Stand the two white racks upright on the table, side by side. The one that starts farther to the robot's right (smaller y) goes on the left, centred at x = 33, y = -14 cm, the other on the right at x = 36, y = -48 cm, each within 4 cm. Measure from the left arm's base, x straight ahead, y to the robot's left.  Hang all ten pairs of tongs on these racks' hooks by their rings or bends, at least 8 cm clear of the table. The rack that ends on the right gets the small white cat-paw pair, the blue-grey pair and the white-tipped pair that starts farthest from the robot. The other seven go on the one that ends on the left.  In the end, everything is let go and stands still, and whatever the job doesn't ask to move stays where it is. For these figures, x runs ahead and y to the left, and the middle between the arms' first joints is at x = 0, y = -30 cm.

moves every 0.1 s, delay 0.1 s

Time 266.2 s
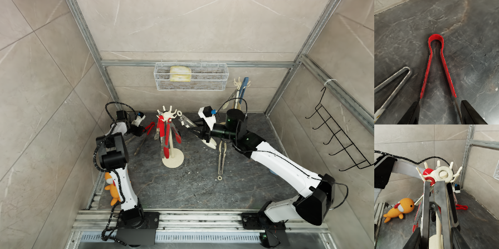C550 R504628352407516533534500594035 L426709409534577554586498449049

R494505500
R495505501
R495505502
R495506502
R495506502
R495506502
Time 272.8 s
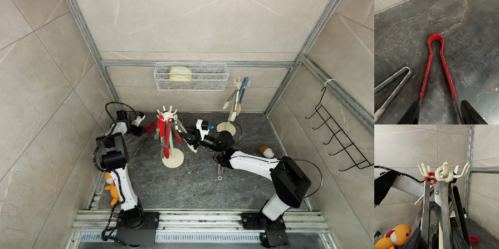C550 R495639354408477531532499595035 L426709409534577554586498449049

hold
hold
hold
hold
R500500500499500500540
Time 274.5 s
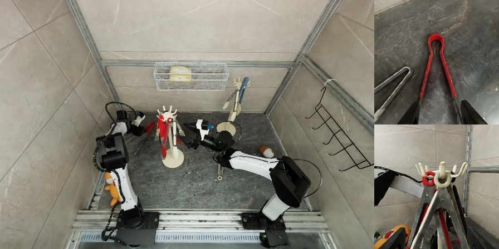C550 R495639355408477532533500594074 L426709409534577554586498449049

R514497495 L500500500500500500520
R528494491 L500500500500500500520
R538489490498504498500 L500500500500500500511
R543479492499508499500
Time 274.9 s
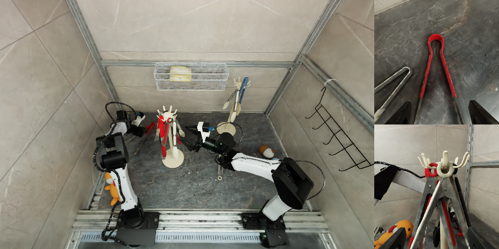C550 R498642353407481532532502595074 L426709409534577554586498449068

R545481499496514497500
R547492506493518494500
R535502512492516494500
R536508517492518492500
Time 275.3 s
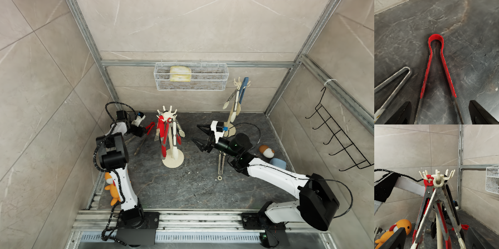C550 R511634349410483541541503591074 L426709409534577554586498449068

R539512519491519491500
R539511518492518492500
R543506516493519493500
R545506516492520492500
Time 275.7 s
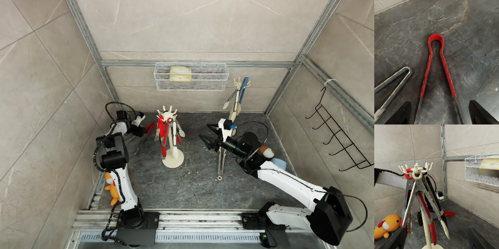C550 R522636353417492555554507584074 L426709409534577554586498449068

R542508515492519492500
R544508515492519492500
R546506514493520492500
R544503513494518493500
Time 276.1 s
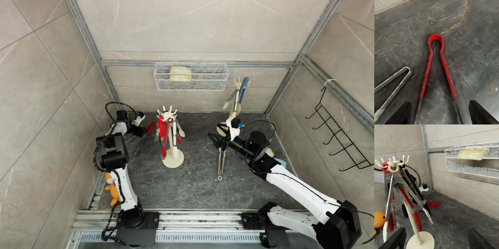C550 R533638356426504568568509573074 L426709409534577554586498449068

R546498511495519493500
R548495511495519493500
R544492509497518494500
R546492508497518494500 L503508505500498500500
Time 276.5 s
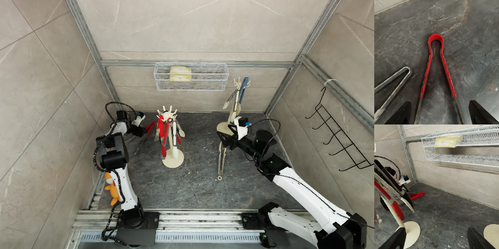C550 R546642359440515578580510560074 L426709409534577554586498449068

R548494506496519493500 L507515510500496500500
R545493506496517493500 L507519511500495501500
R546492505496518493500 L508527512499496501500
R544493503497517493500 L506531510498497500500
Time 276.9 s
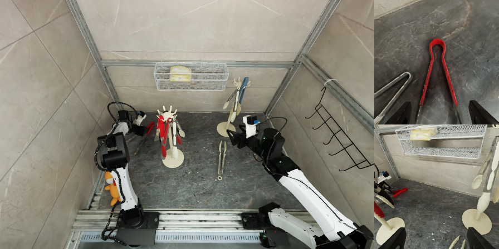C550 R559643361454524586589508545074 L428710412532576556587499451068

R543494502497517493500 L502529509
R532492501499512495500 L500521507
R528489501500511496500 L500514507
R525488500500510496500 L501510508
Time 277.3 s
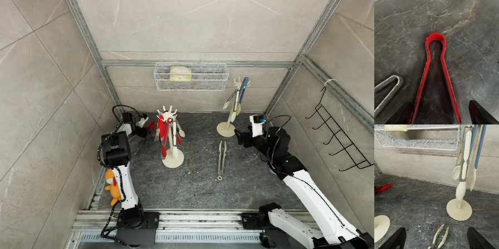C550 R569645362467532589594505533074 L430718413532577555588497452068

R525486500501510496500 L501511507
R523485500502509496500 L500512507
R521486500502508497500 L500510506
R519486500503507497500 L500508506
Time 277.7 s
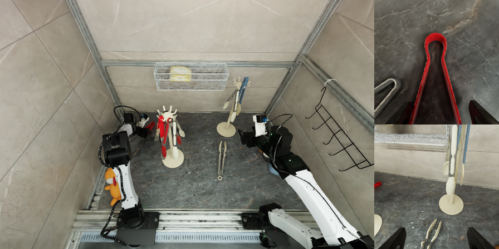C550 R574646362475537589597503526074 L430720414532577555588497453068

R518484500503507498500 L500507507
R517483500504506498500 L500507507
R517482501504506498500 L500508507
R514482501504505498500 L500506506
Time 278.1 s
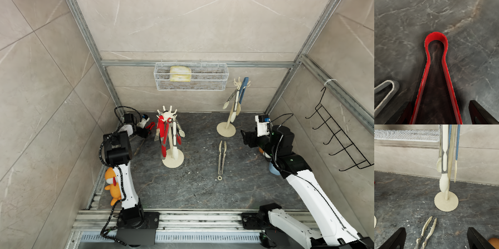C550 R577646362479539590598502522074 L430721415532577555588497453068

R511482500505504498500 L500505506
R509483501505503498500 L499503505
R508484501505503499500 L499503505
R508484501505503499500 L499504505
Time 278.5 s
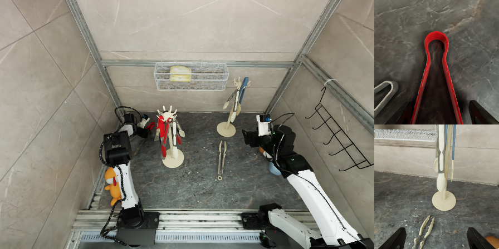C550 R579646362481540590598501521074 L430721415532577555588497453068

R507484501505503499500 L499504505
R506485500505503499500 L500503504
R504488500504502500500 L500501503
R503493500
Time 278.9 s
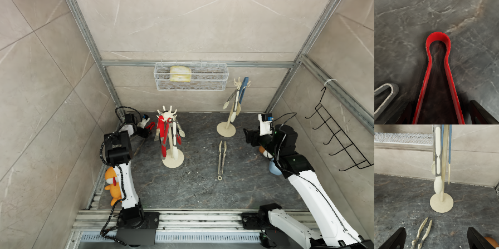C550 R580643362483538591598500518074 L430722416531577555588498453068

R501496501
R500498502
R499498501
R499498501
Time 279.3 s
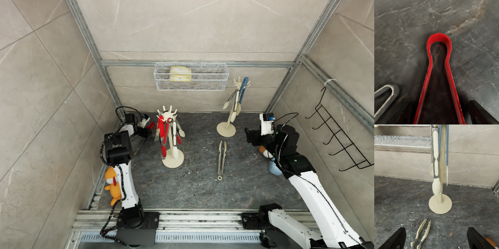C550 R581642362484537592598500517074 L430722416531577556588498453068

hold
hold
L500500500500500500460
L500500500501500500460
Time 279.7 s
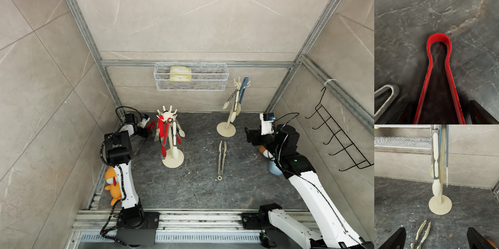C550 R581642362484536592598500517074 L430722416531577556588498453059

L500501499500500500460
L500501499500500500469
L500501499500501500478
L500501498500501500484
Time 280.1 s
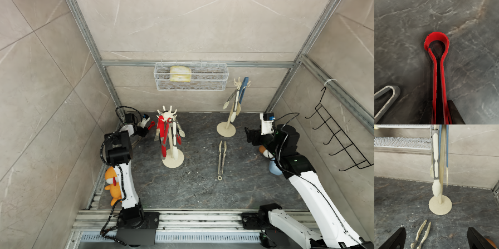C550 R581642362484536592598500517074 L430722416531577556589499453016

L500501498500501500484
L501501498500500500484
L501501499
L501501498
L500501498
L500501498
L500501498
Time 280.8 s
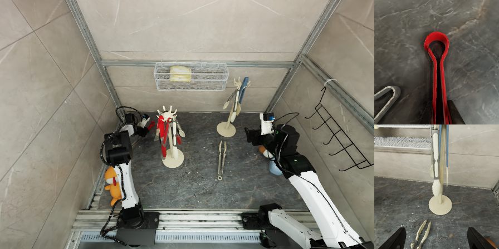C550 R581642362484536592598500517074 L430722417531577556589499453016

L500501498
L501501497
L501501497
L499487494
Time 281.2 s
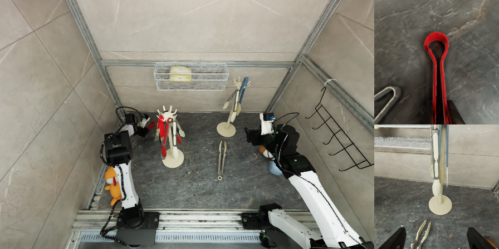C550 R581642362484536592598500517074 L430722417531576557588499453016

L496472490
L495452483500499499490
L494432480503497499490
L493415478509494499490
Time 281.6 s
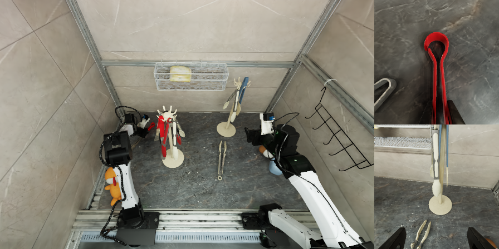C550 R581642362484536592598500517074 L431720412531579554589496454016

L494428488510495500490
L497431484511493499490
L501436478511491498490
L503434466511489497490
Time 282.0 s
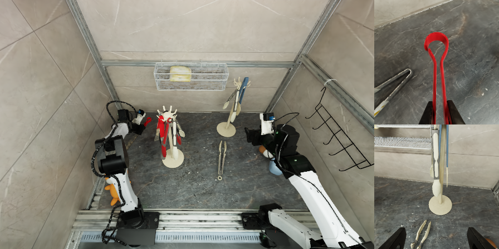C550 R581642362484536592598500517074 L430701406529574560591500458016

L503422465515488498490
L504415467519488498490
L506420465519488498490
L508427463518488498490
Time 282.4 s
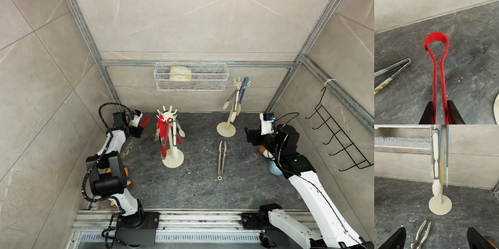C550 R581642362484536592598500517074 L433683391525568569594500467016

L511433461517488497490
L514435459518488497490
L518437457518488497490
L518439455519488496490
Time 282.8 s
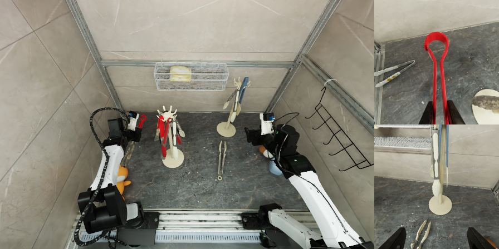C550 R581642362484536592598500517074 L437666376518557580597502476016

L518443453519488495490
L517447450519488495490
L514454456517490495490
L509459461515491495490
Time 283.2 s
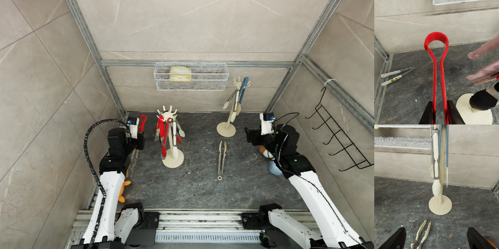C550 R581642362484536592598500517074 L446651359515541590598502483016

L505465468513491495490
L505468469512492495490
L506467468513494495490
L505466469514495494490
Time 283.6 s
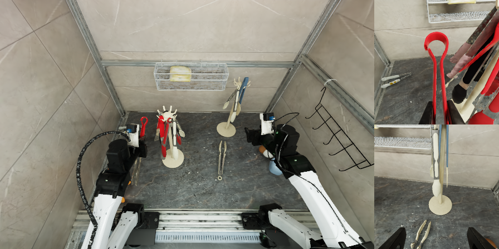C550 R581642362484536592598500517074 L452643348515529594599500485016

L504466470514496494490
L506467475514498495490
L509470479513500495490
L512470484512502496490
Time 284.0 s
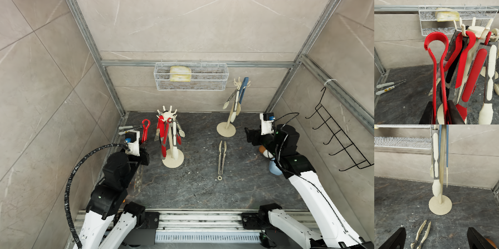C550 R581642362484536592598500517074 L458636338520518596598499480016

L511469487511503496490
L508468491510502496490
L504467493510500496490
L502469496510500495490
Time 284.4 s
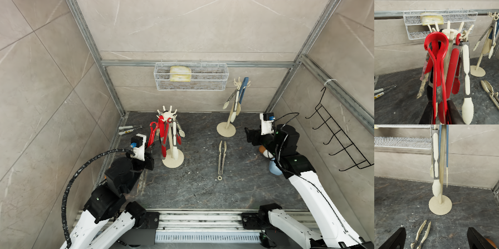C550 R581642362484536592598500517074 L466635334529516594595500470016

L501471499510500495490
L501473501510500495490
L502475501510500495490
L505479502509501496490
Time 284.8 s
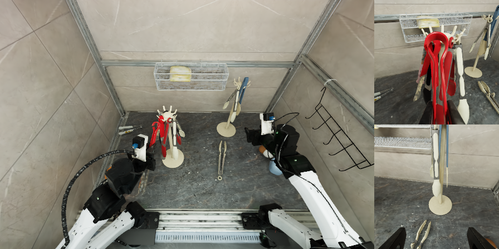C550 R581642362484536592598500517074 L468633334532513594595501468016

L505481502508502496490
L505481502508502496490
L503480501508501496490
L502479500508500495490
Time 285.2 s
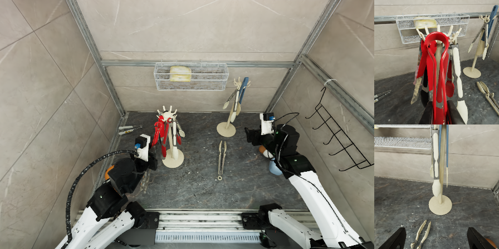C550 R581642362484536592598500517074 L470634334534512593594502466016

L500477499508500495490
L499477499507500495490
L497477499507499495490
L497478499507499495490
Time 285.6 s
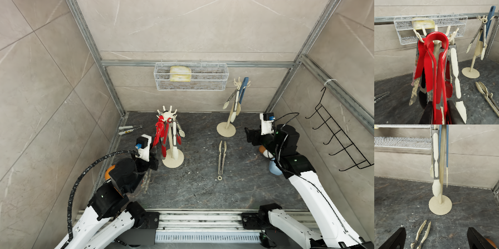C550 R581642362484536592598500517074 L471634334535511593594502465016

L497479499506499496490
L497483499505499497490
L497487498504499498490
L498490498503499498490
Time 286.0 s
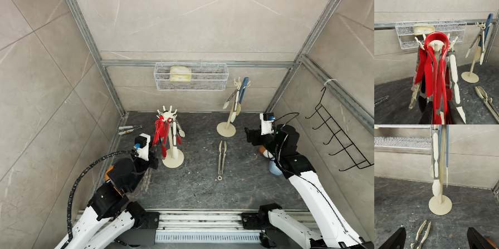C550 R581642362484536592598500517074 L471631335535507593594501465016

L497494499
L498497499
L498499499
hold
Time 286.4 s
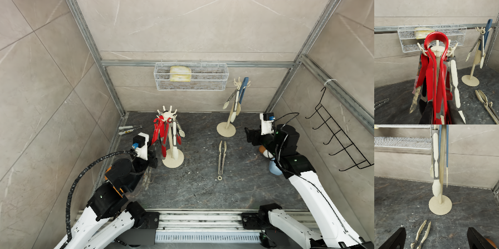C550 R581642362484536592598500517074 L470629334534504594594500466016

hold
hold
hold
hold
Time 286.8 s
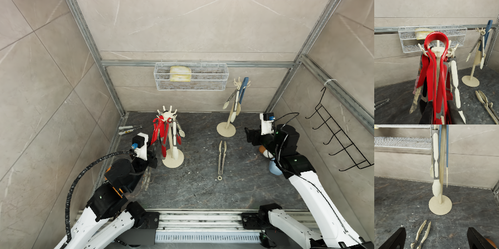C550 R581642362484536592598500517074 L470629334534504594594500466016

L500502501
L500502502
L502504506
L504506511
L507507513
L510510513
L511513512498503501490
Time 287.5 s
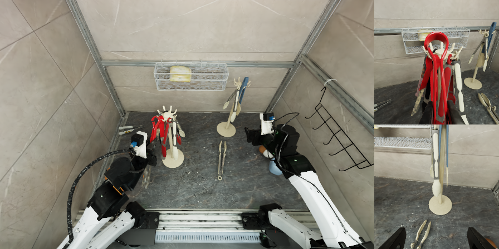C550 R581642362484536592598500517074 L469628336532503595595500468016

L510514512498503502490
L509515513498502502490
L510516514498502501490
L510518514498502501490
